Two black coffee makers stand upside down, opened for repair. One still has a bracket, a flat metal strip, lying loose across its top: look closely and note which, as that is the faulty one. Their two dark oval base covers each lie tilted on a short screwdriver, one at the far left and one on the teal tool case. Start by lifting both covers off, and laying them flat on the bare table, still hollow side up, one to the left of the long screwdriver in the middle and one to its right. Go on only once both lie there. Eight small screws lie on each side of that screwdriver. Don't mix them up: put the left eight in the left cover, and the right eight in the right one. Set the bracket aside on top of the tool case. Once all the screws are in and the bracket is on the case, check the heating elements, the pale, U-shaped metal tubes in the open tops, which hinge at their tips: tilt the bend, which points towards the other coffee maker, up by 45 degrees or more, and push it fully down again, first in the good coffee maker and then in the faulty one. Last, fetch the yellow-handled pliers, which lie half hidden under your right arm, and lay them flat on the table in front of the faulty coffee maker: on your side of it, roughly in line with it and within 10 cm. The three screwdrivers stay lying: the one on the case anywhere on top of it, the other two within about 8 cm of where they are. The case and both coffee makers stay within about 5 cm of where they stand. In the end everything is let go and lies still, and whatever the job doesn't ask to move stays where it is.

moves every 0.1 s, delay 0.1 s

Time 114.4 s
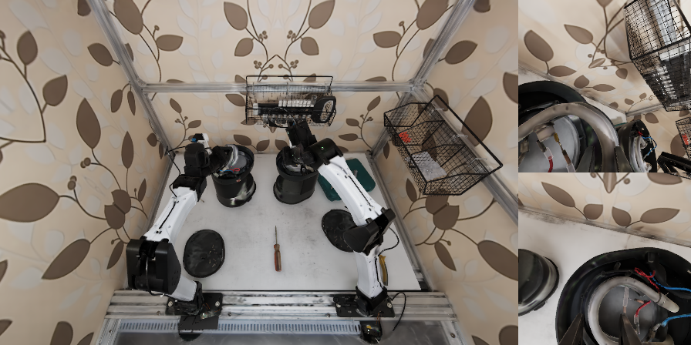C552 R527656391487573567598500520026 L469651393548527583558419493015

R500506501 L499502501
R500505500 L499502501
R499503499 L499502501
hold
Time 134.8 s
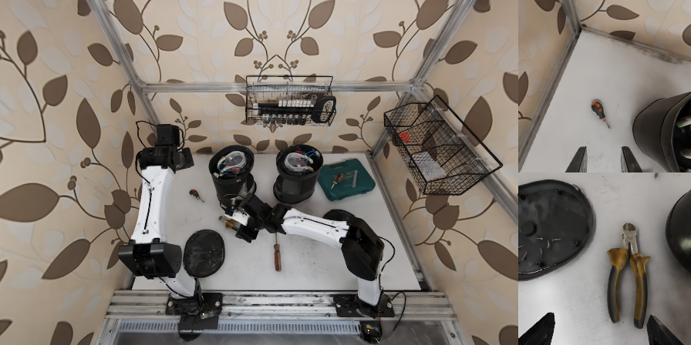C552 R477703335444581520533499594073 L424651378481576562595499531027

R505509497498502496500
R504508497499501497500
R503507497
R502506497
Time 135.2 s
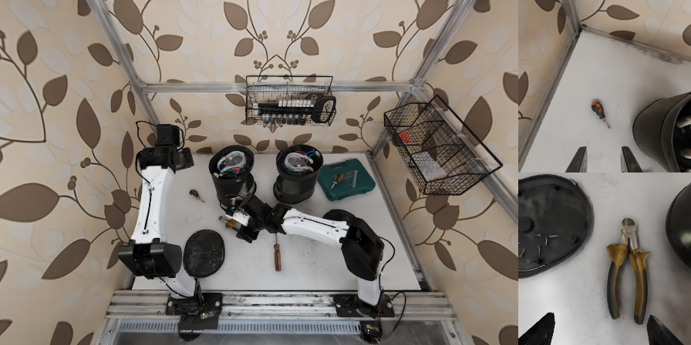C552 R478704335447582520534499594073 L424651378480576561595499531027

R501504498
hold
hold
hold
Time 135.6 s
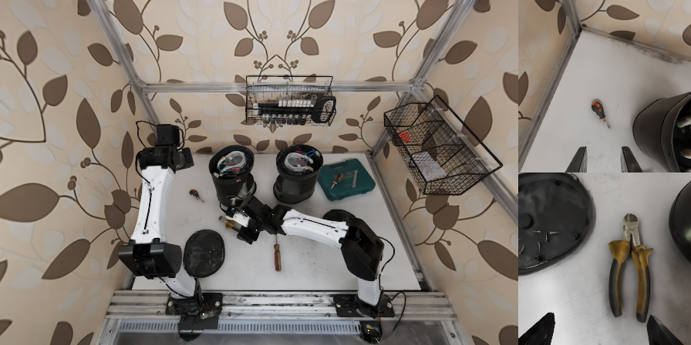C552 R478705334447583520534500594073 L424651378480576561595499531027

hold
hold
hold
hold
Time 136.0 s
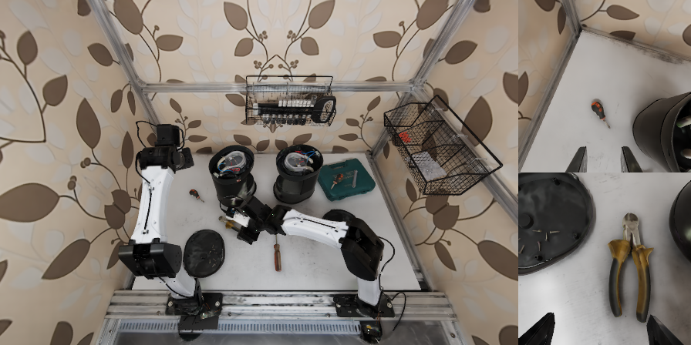C552 R479705334447583519534500594073 L424651378480576561595499531027

hold
hold
hold
hold
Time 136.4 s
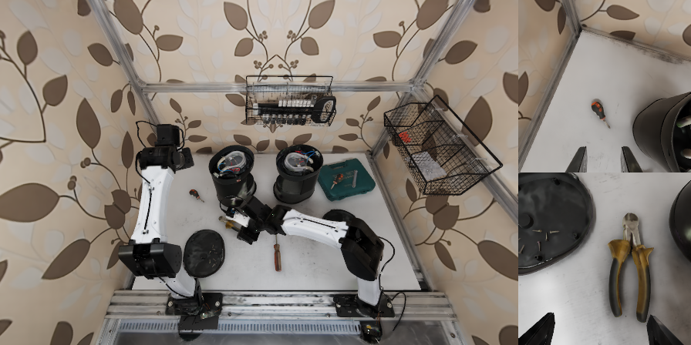C552 R479705334447583519534500594073 L424651378480576561595499531027

hold
hold
hold
hold
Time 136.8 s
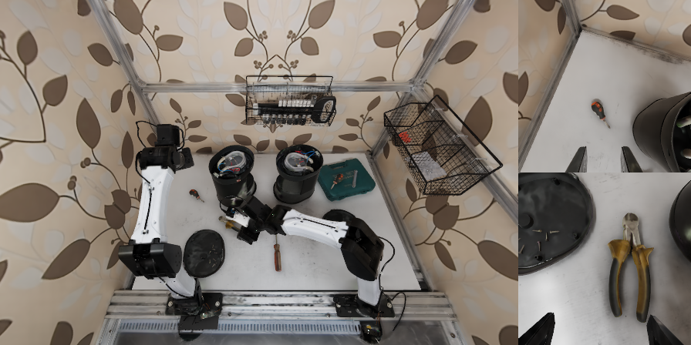C552 R479705334447583519534500594073 L424651378480576561595499531027

done
